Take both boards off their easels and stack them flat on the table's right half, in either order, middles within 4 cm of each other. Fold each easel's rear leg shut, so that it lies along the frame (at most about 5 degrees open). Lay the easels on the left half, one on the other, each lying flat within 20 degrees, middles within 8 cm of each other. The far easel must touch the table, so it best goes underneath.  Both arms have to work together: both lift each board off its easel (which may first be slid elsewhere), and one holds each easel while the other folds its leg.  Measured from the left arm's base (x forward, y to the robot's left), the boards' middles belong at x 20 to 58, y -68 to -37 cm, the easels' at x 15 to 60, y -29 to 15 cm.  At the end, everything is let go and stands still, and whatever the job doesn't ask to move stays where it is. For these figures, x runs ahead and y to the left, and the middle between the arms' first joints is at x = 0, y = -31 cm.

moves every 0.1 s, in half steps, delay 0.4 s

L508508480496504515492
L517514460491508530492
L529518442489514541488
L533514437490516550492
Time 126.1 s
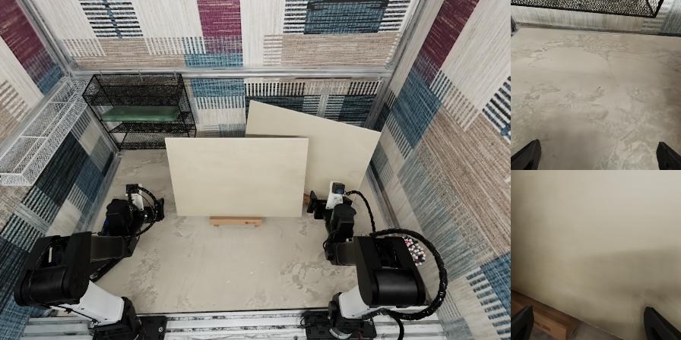C551 R561693379501523597600507497094 L400703377503543590600493500094

L535512441490518553488
L536516442491518554492
L539516443492518556488
L539516443492518556491
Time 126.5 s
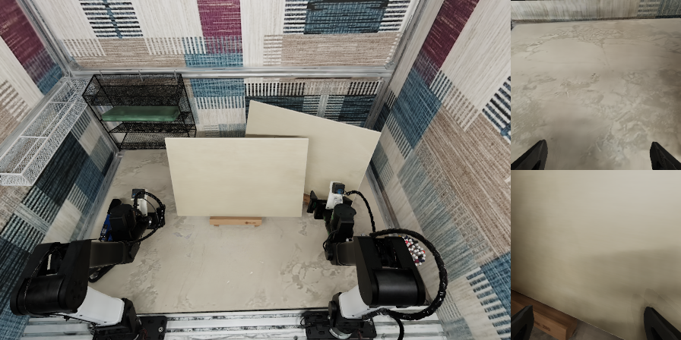C551 R561693379501523597600507497094 L405706370502547588600507494079

L544514447494518557487
L546508450498518554492
L552508456498518554500
L553506457499516553500
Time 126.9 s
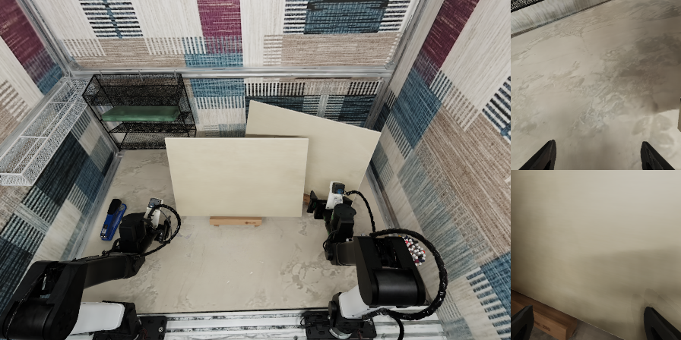C551 R561693379501523597600507497094 L414708361502551586593530480064

L556502465503516551500
L557498469504516550500
L534498482504508538500
L538492492506508537500
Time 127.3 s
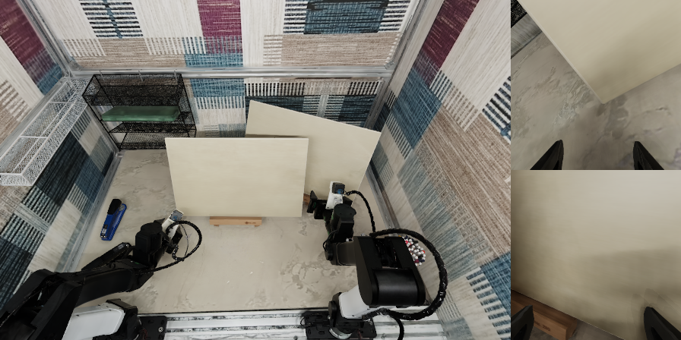C551 R561693379501523597600507497094 L426709354502552585579552466056

L551486497510510537500
L552486499508510531500
L558486500509512532500
L560484503511512534500
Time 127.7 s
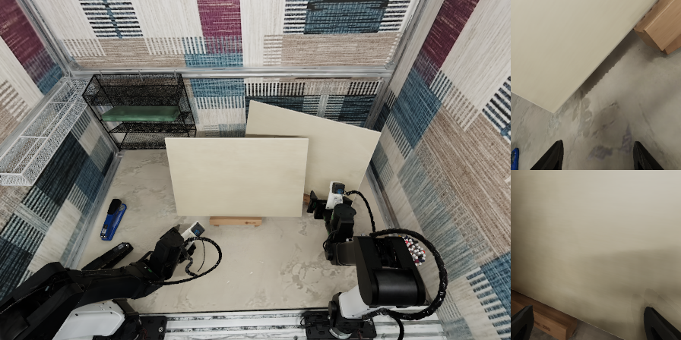C551 R561693379501523597600507497094 L436710349502552586562566459056

L555486504508510531500
L564486505509512532500
L565484507509512535500
L560488508508512533500
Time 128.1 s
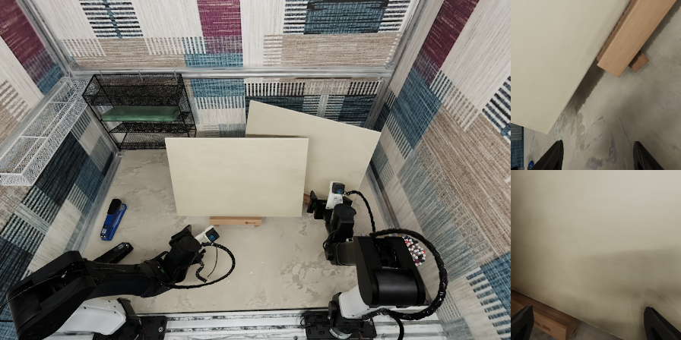C551 R561693379501523597600507497094 L447709348503549587547576455056

L564486510509512535508
L565488512508512538508
L562492509507512536505
L564492510507512536500
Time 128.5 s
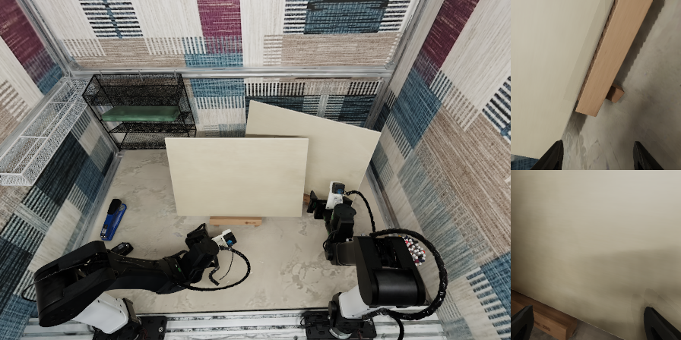C551 R561693379501523597600507497094 L460707349505547588531583454056

L558494512507512539500
L557496513506510537500
L536498507504508528500
L513506516503502519500
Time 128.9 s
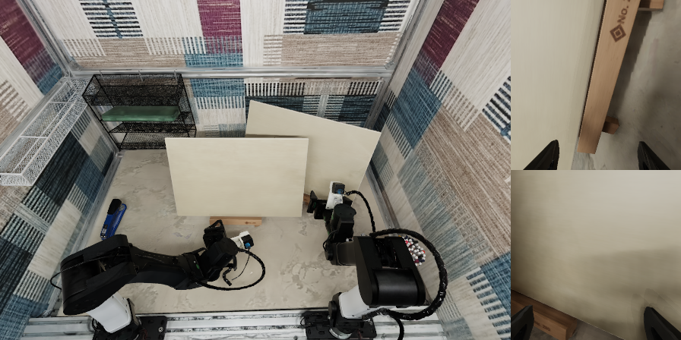C551 R561693379501523597600507497094 L471706350505544590515588456063

L498514523503500515500
L498516530502498511500
L501508531
L506500530
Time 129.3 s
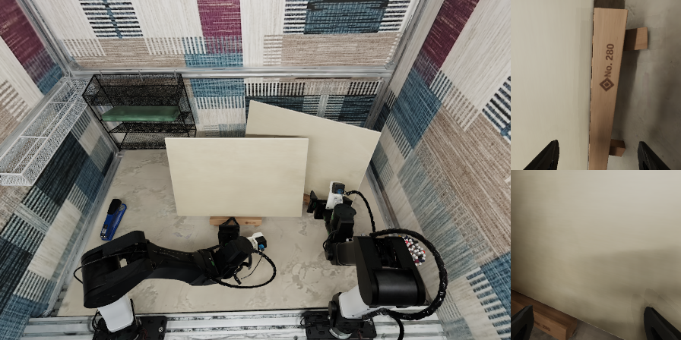C551 R561693379501523597600507497094 L479706352505543590501590457063

L511498527
L512502526
L511504524
L512504521
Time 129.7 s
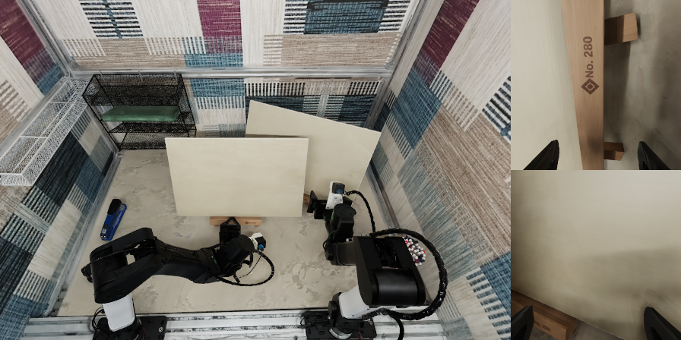C551 R561693379501523597600507497094 L478709355501544590496590456063

L511500517
L511498512
L511496509
L510496508
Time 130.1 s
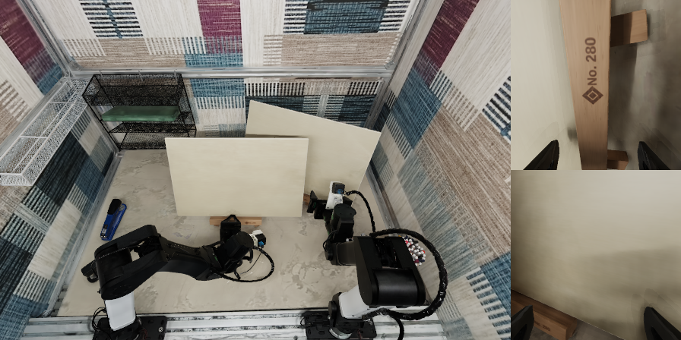C551 R561693379501523597600507497094 L478710358501543590496590457063

L510498508
L508498509
L507498507
L503498505
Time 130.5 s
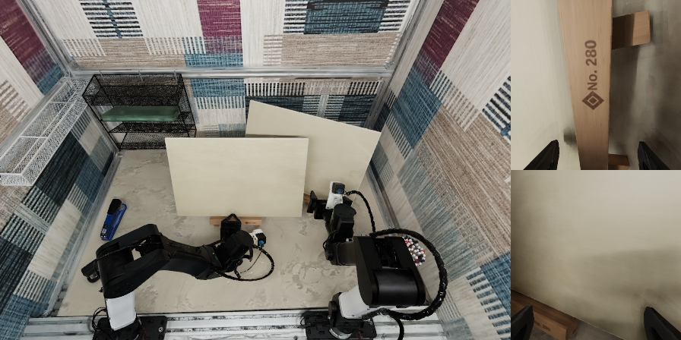C551 R561693379501523597600507497094 L478710358501543590496590457063

hold
hold
hold
hold
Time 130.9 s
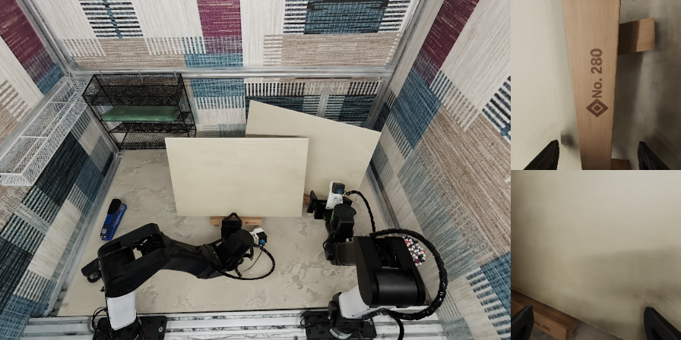C551 R561693379501523597600507497094 L479710359502543590497590457063

hold
L500500500500500500460
L500500500500500500460
L500500500500500500460
L500500500500500500476
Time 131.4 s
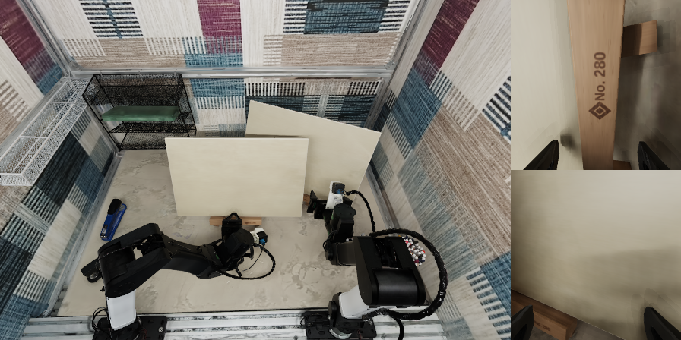C551 R561693379501523597600507497094 L479710359502542591497591458063

L499502498500500500478
L499502498500500500479
L499502498500500500479
L469502501
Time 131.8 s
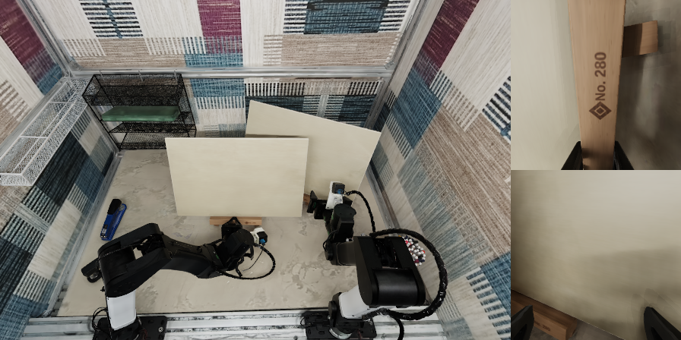C551 R561693379501523597600507497094 L479710359502542591497591458023

L440502504502500499490
L442502503
L442500529499500503490
L457500551499502503490
L465500559499506503490
L475500555499508503490
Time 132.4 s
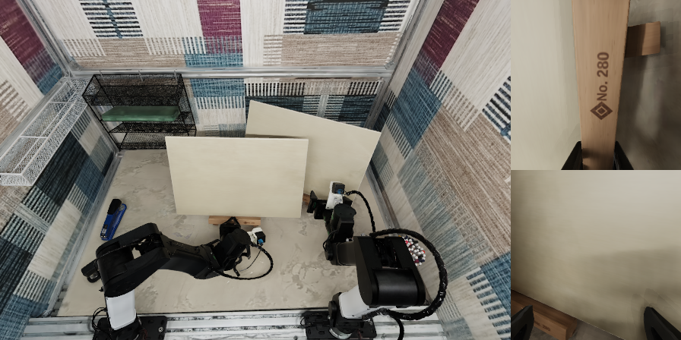C551 R561693379501523597600507497094 L476710360505541591498591459023

L489500545501510502490
L500500536500512500490
L502500532500512500490
L501500526500510500490
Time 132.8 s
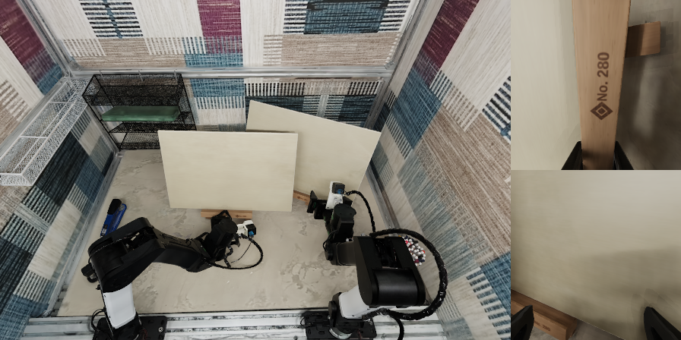C551 R561693379501523597600507497094 L469710369505542591498591458023

L503500522500508500490
L503500519500506500490
L503500519500506500490
L503500515
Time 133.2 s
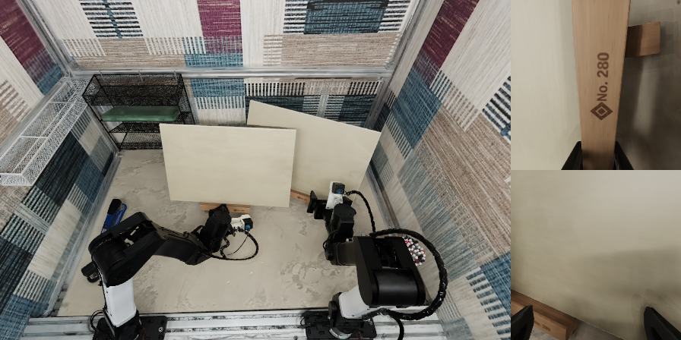C551 R561693379501523597600507497094 L468710374509542590496591458023

L499500513498506501490
L498500511
L498500508
L499502506
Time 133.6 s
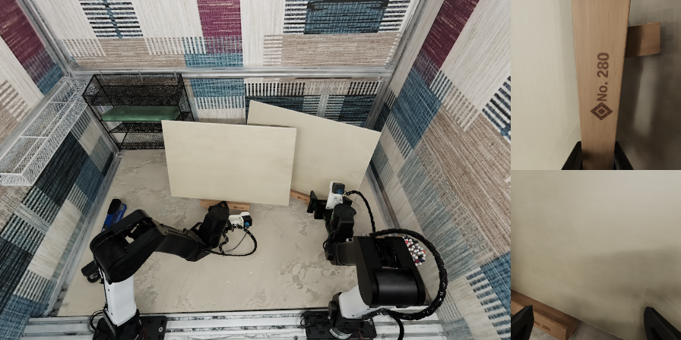C551 R561693379501523597600507497094 L468710377510542590495591458023

hold
hold
L501502502500502500527
L501502502500502500527
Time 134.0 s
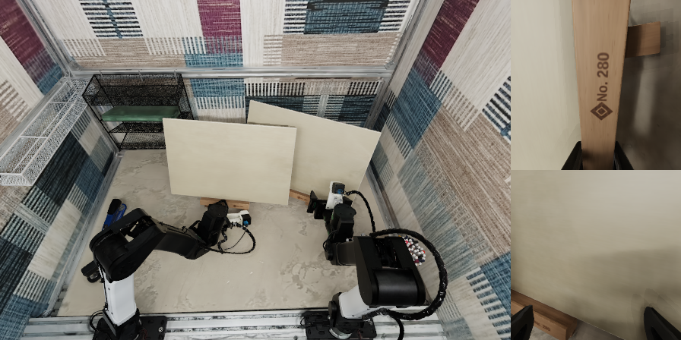C551 R561693379501523597600507497094 L468710378511542590495591458023

L503500501500502500522
L503498501
L504496499
L502496499
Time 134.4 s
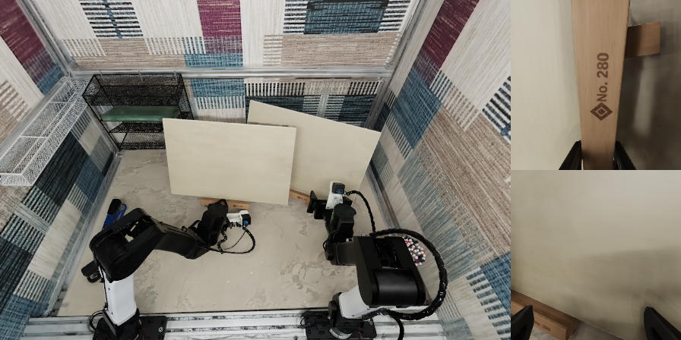C551 R561693379501523597600507497094 L468710378512543590494590458048

L502496499
L502496499
hold
hold
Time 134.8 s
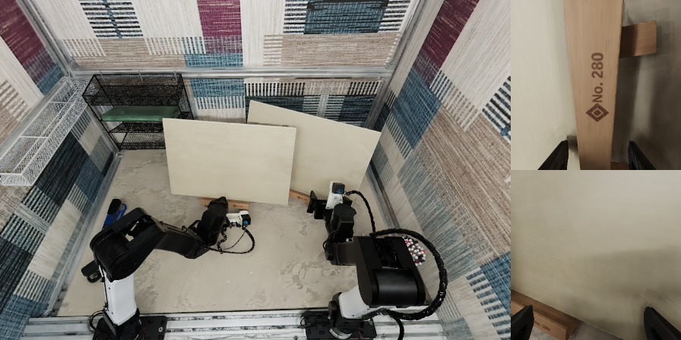C551 R561693379501523597600507497094 L468710378512543590494590458048

hold
R486492497499492498500 L491482475497500495500
R474482493497484499500 L482468452493500490500
R474480493497484499500 L480468448493500490500
R465472494499480498495 L474464465486502476500
R460476498496476498495 L464474483476502468500
R452472501495470496494 L449480488468502459500
R452466503495468496500 L438478491464502454500
R451466506493466497500 L442480486462506451506
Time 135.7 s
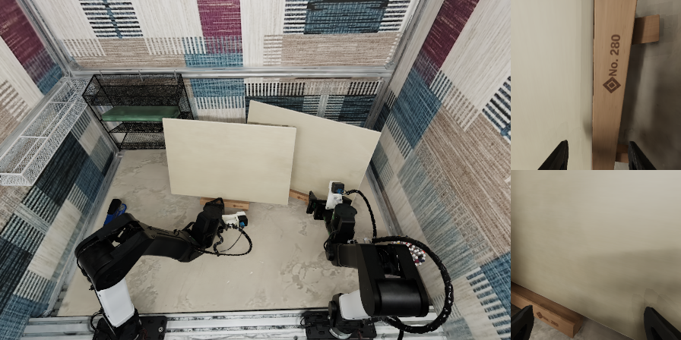C551 R558691377497525597600508502092 L466704374515542590499591458048

R453470505491466497500 L449486481459508450506
R456474506489468498495 L451490480458510448505
R458476506489468498495 L452486482458510448500
R461476509489468498495 L455476487461510445500
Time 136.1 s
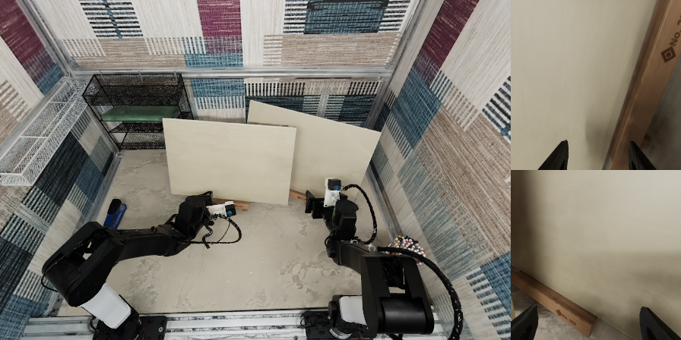C551 R553687378485527595599507514087 L456696377523546586519584450050

R463474510489468498500 L458464492464510442500
R466476511489468498500 L461458495466512441500
R469480511486468497500 L462458494466512441500
R470488513484468498494 L463458496466512441500
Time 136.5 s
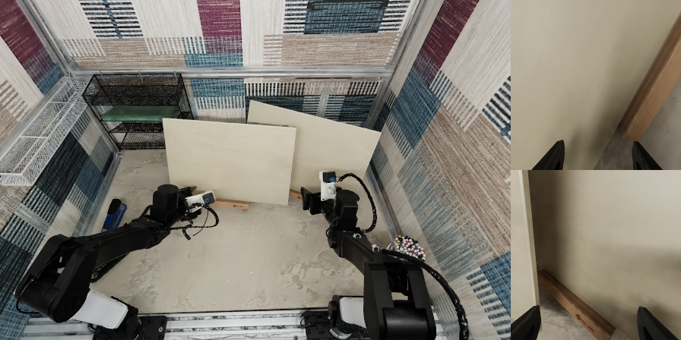C551 R547683379471531590596508528082 L443693378533552578538568438054

R471488510483468499494 L466464496466512441500
R472488509483468499494 L468474499463514441506
R471486507484468501500 L469484501460514440506
R470484506484468501500 L472484504457514440500
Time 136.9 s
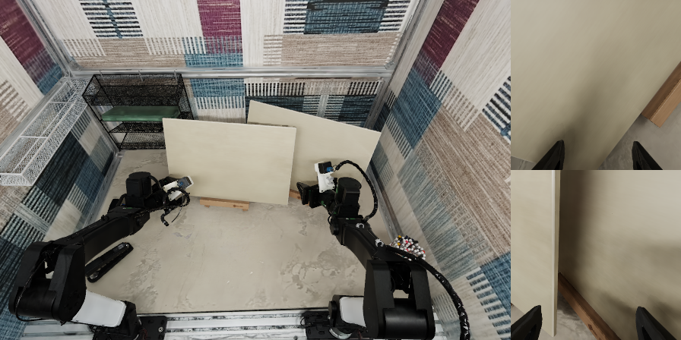C551 R543678382459535584591508541078 L432685382546550573555549432054

R471484503485468503500 L476480507459514438500
R470484498485468503495 L479480509459514438500
R469484497486468504495 L482482509460514440500
R477490494488474503500 L494492499466514453500
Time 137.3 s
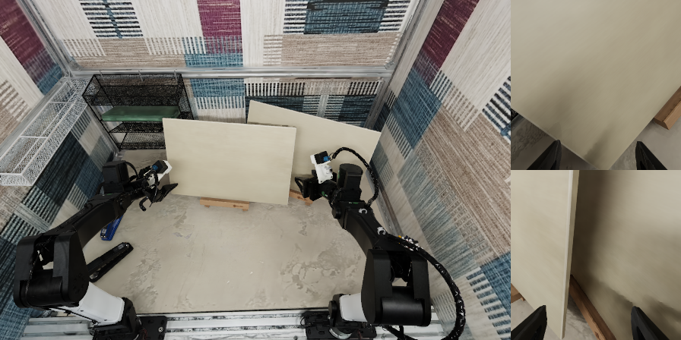C551 R539675386449540576585511552072 L422680387559544567564525427060

R477490491489476505500 L500492500468512456500
R479490490489478505500 L503492501469512458500
R478486493492478506500 L498492508471510460500
R484488494493484504500 L498496501476508468500
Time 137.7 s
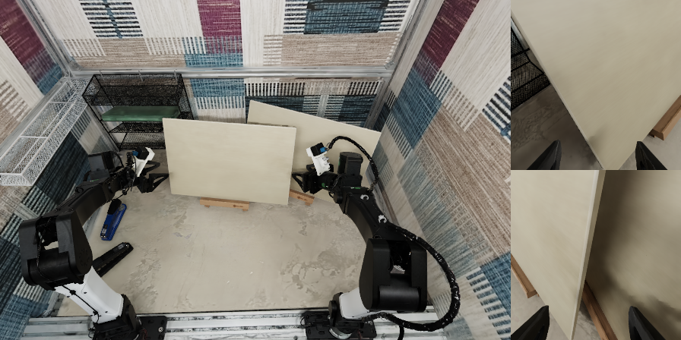C551 R536671387439543566577515562068 L416676393571537560565500424060

R488494493495488503500 L502500499476508471506
R493498493495492503500 L503498498478508474506
R494498494498492504500 L502498503479508473500
R495496496499494503500 L501500502478508474500
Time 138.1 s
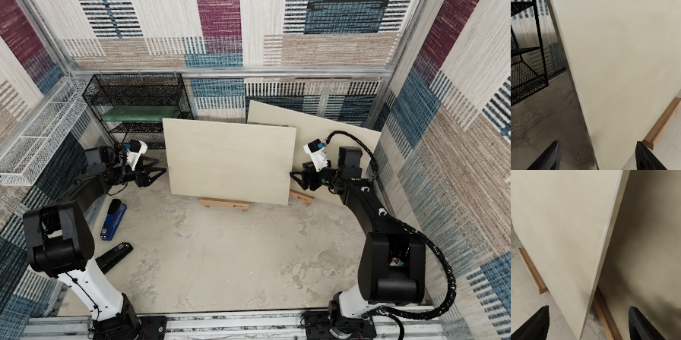C551 R533670387434545560572518567068 L414675397578531555561485423060

R494494499499494503500 L501502502478508474500
R497494499 L501500504481508474500
R498496501 L502500499481506479500
L501502494484504484500
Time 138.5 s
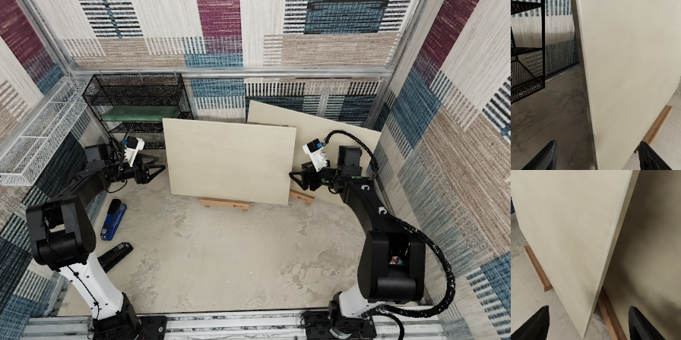C551 R533670386432545558571519568068 L414674398581526552558475422065

L502500492489504488500
L503500491491504489500
L502500492492504491500
L502502492493504493500
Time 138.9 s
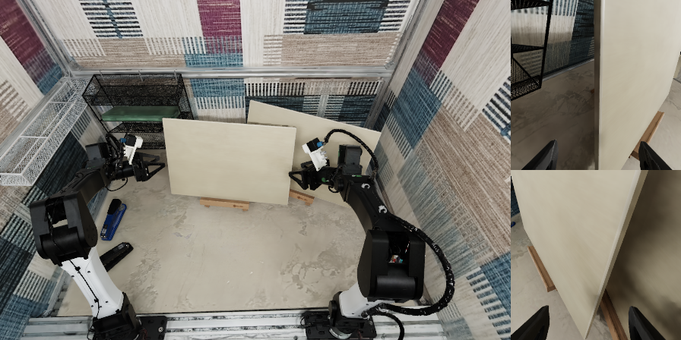C551 R532670386431545556569520569068 L414674400584523550555468423065

L503504493493502493500
L501506494494502494500
L502506496495502496500
L501506497
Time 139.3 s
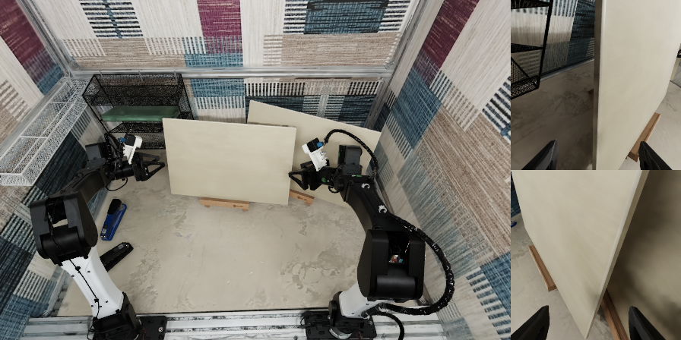C551 R532670386430545556569521569068 L414674400584522549554466423065

L501504497
hold
hold
hold
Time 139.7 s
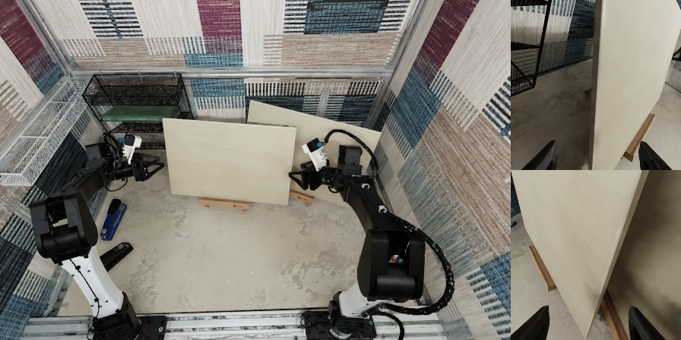C551 R532670386430545556569521569068 L414674399586521547552462424065

hold
hold
hold
hold
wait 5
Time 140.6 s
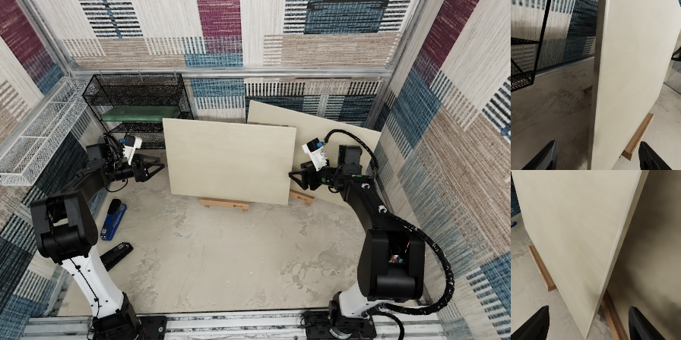C551 R532670386430545556569521569068 L414675399586521547552461424065

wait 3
R488510515502500499495 L520502508501498502495
R477520530502500499495 L541508514504498502495
R462528540502502499492 L554514524504498502492
R454528543502502499492 L565516529501498502492
R464512529504502499492 L544506526501496502494
R483498521504502499495 L518508519499494503500
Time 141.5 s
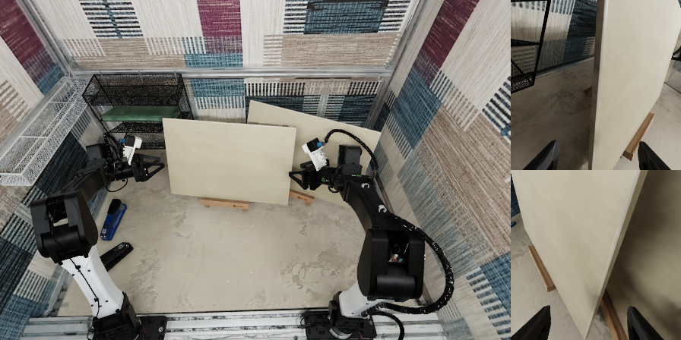C551 R532671388431545557569520569064 L415675400585521548552463423061

R496490512504504499492 L502516513497492502492
R498490508504502499492 L497518509496492501495
R496496505503502501492 L498518508496494501492
R497500502502502499492 L499518506496494501492
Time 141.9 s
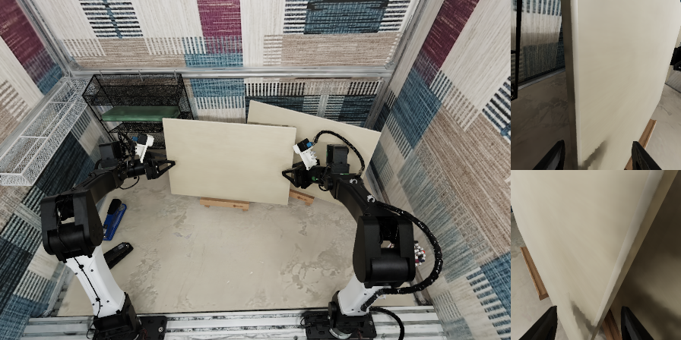C551 R527676392431546556569521569053 L424674402587520545550465421053

R496500501500502500492 L499518503496496501492
R496502498500500500492 L501516502496498501492
R496502498500500500492 L501510502497500499492
R498502497500500500492 L501506502500500500492
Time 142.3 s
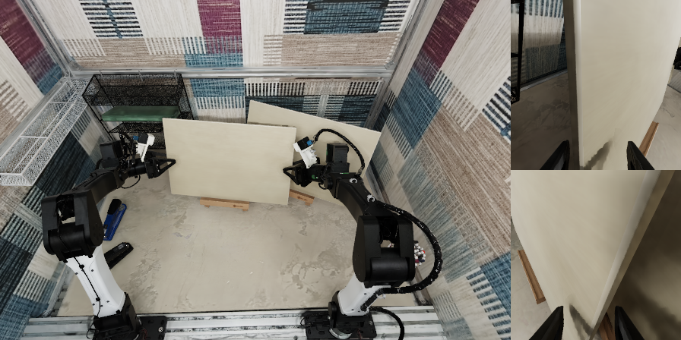C551 R527674393431545557570519569041 L424675403586521547552465422041

R498504497500500500492 L501506502500500500492
R499504496498500501492 L500506500500500500492
R501504497498500501492 L500506500497500499492
R502504496497500499492 L500504500497500499492
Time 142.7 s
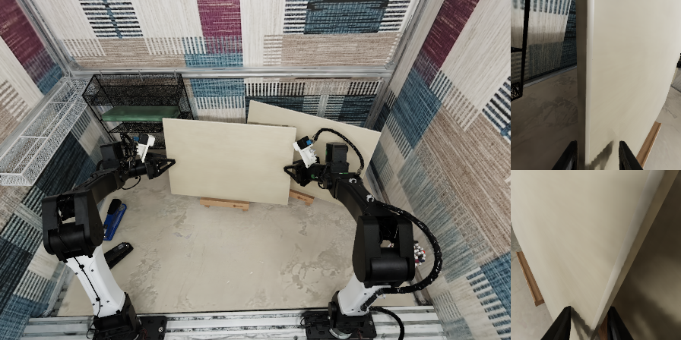C551 R526674393432545558570519569030 L423676403585521548553464423031

R502506496499500498492 L500504500497500499492
R502506496497500499495 L500504500497500499495
R502506496497500499495 L500504500497500499495
R503490501497500499506 L501488504497500499506
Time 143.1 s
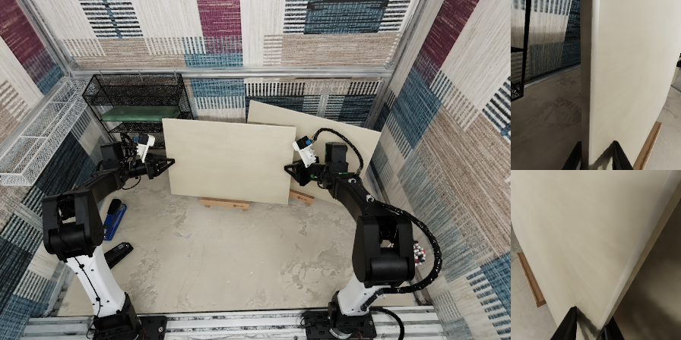C551 R526674393431544558570519569023 L423676404585521548553464423022

R503474505 L501472509
R503448505 L500446507
R501422504496500501500 L501420504496498501500
R498400489491498501500 L498394487489498502500
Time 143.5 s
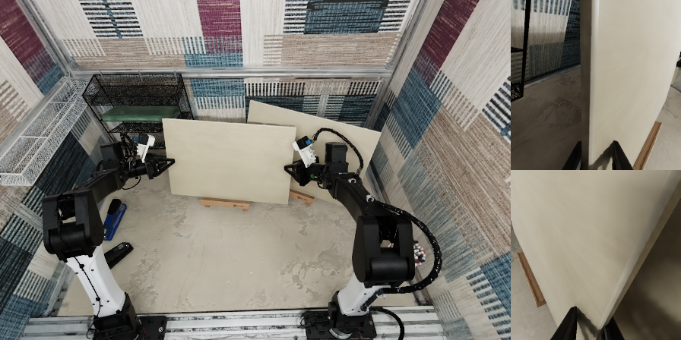C551 R526674393431544558570519569023 L423676404585521548553464423022

R495386474485498503500 L494376470483498504500
R504426459479498502500 L506418448479498504500
R515468447478498500500 L517462431476496504500
R522504440476496499500 L524504421475496502500
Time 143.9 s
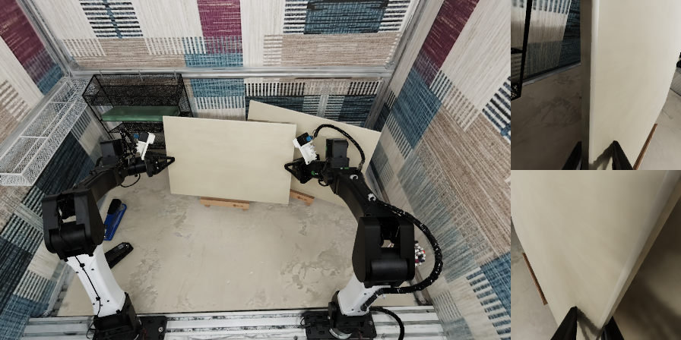C551 R526669393432548555570523567022 L424672404586523546551459425022

R525516437477494498500 L526524420474496501500
R530518437480496499500 L531522424477498501500
R529508440486496500500 L532508428482498502500
R522490457496496501500 L522486447492498503500
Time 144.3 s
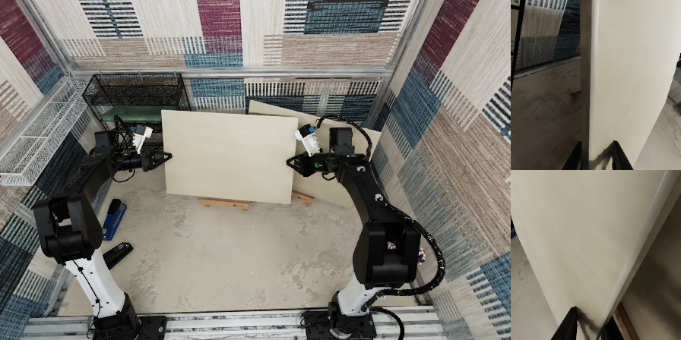C551 R527664387431555547570533563022 L425669397585530543552449431022

R517482464498494501500 L518474455497498502500
R513480469501494502500 L517472460498498501500
R513482469501494502500 L515476458497498502500
R513482472501496502500 L514474464
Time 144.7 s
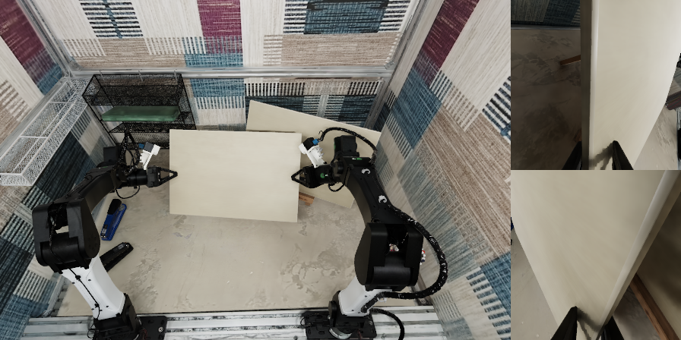C551 R532672378432563537570543557022 L429679386585536538552438442022

R511480476 L512472471501498502500
R508478480506496501500 L509470474
R506476484506496501500 L509468477504498502500
R506476487506496501500 L508466480504498502500
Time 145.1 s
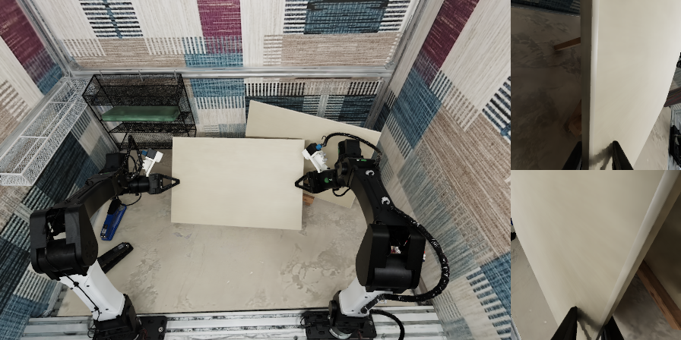C551 R534674374431565532570547554022 L431681381585539536553434446022

R507476488507496503500 L509466482504498502500
R506476487507496503500 L508468480
R505476489508496502500 L506468484
R501474494508496502500 L505466489506498501500
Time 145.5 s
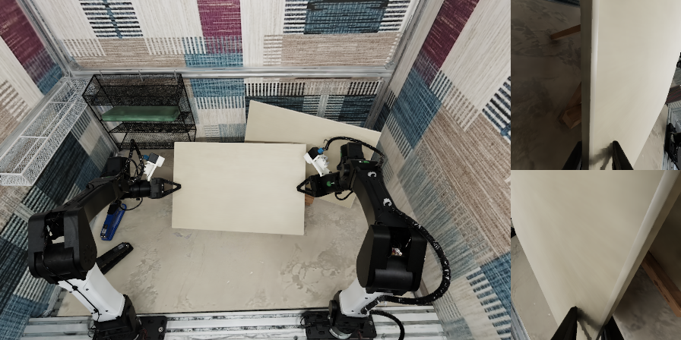C551 R535675371431566530570548553022 L432683378585540535553433448022

R501472497511496502500 L504462495508500502500
R500470500511496502500 L502462496508500502500
R499470498511496502500 L502462496508498502500
R499470498513496501500 L502462496508498502500
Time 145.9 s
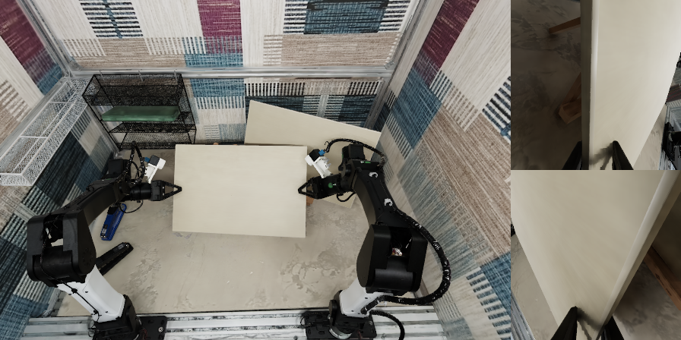C551 R536676369431567528569550552022 L433684376585541534553432450022

R500470500513496501500 L501464497508500502500
R498476501510496501500 L502474499506500501500
R497486502504498499500 L500488500
R498492504 L499494503
